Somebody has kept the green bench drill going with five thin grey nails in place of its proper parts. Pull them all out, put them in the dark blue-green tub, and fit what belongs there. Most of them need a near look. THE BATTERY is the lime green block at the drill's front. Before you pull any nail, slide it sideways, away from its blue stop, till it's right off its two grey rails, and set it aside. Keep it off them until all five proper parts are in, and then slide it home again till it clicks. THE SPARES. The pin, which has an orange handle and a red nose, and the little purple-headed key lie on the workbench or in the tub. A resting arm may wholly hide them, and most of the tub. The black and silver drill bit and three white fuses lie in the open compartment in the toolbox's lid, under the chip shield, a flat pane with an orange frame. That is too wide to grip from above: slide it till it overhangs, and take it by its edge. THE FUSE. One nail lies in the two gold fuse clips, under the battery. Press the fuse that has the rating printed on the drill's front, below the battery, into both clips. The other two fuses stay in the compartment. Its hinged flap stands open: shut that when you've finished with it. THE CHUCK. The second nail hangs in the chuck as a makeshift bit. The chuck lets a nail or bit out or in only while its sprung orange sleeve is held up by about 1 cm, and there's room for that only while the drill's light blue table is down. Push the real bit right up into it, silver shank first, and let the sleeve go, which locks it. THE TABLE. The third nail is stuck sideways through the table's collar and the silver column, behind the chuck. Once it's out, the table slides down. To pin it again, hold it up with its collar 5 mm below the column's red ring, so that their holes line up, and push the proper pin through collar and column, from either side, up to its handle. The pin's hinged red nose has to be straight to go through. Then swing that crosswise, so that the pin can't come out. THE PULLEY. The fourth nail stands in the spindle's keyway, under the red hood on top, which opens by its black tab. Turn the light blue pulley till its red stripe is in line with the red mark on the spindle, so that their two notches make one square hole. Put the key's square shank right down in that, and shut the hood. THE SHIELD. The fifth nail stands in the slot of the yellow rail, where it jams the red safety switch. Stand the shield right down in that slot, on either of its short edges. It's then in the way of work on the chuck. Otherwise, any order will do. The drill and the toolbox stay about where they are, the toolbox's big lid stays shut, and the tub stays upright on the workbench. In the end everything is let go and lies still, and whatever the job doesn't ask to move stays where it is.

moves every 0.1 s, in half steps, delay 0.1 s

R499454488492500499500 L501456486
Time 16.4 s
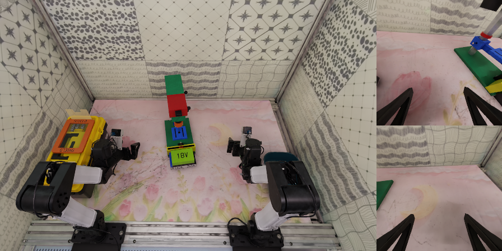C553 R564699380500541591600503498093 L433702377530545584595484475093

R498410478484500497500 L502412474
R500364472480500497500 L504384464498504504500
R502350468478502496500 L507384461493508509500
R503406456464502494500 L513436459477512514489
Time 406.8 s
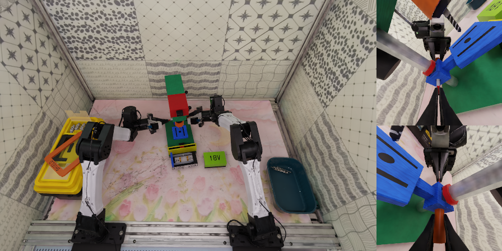C553 R498700415405527514488425565017 L476699409595514528508575435004

R477496486502492504500 L495524540506492502500
R477496486502492504500 L497522540506488504500
R477496486502492504500 L497520538504486504500
R475496486502492504500 L505520538504484506500
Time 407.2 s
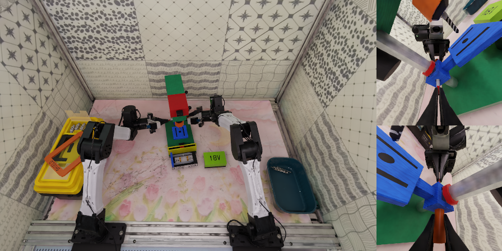C553 R498700415405527514488425565017 L476699409596512524507575435004

R475496486502492504500 L513520537504484506500
R477496486502492504500 L519520539504484506500
R477496486502492504500 L523520541504484506500
R477496486502492504500 L523520541504484506500
R477496486504492504500 L521520541504482506500
R477496486504492504500 L521520541504482506500
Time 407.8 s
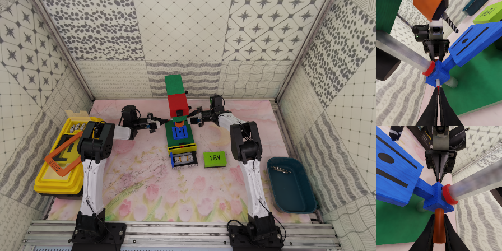C553 R498700415405527514489425565017 L476699409597512523506575434004

R477496486504492504500 L521520541504482506500
R483496489504494502500 L505520538504480506500
R487498493504496502500 L492520537504480506500
R492498497 L484522535504480506500
R494498496 L482522535504480506500
R494498496 L476522534504480506500
R496498498504498502500 L470522532504480506500
L464522533504480506500
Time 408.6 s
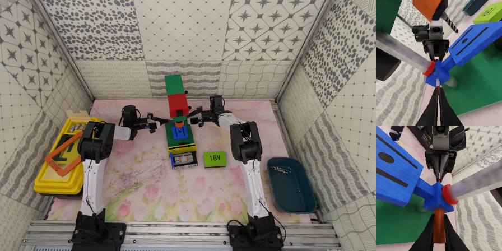C553 R498700415405527514488425565017 L476699409597512523507576435004

R498500500 L460522531502482506500
L458522529503482508500
R500500500 L452522529503482508500
L452522527500482506500
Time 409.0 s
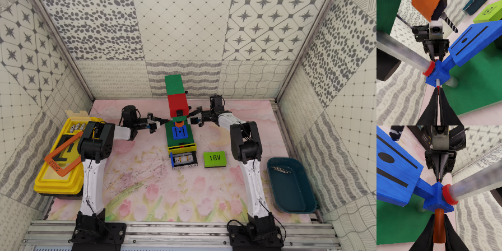C553 R498700415405527514488425565017 L476699409596512524506577436004

L454522527500482506500
L454522527498482506500
L454522527498482506500
L454522527498482506500
L454522527498482506500
L454522527498480506500
L454522527498482506500
L454522527498482506500
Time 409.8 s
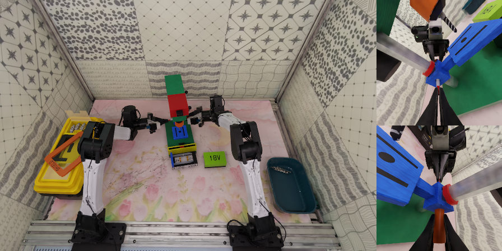C553 R498700415405527514488424564017 L476699409596512524506577437004

L454522529496482506500
L454522529496482504500
L454522527496482504500
L454522529496482504500
L454522529496482506500
R500500500500500500500 L500500500500500500500
hold
hold
L492500505
L494500502
L498500500
L500500500500500500500
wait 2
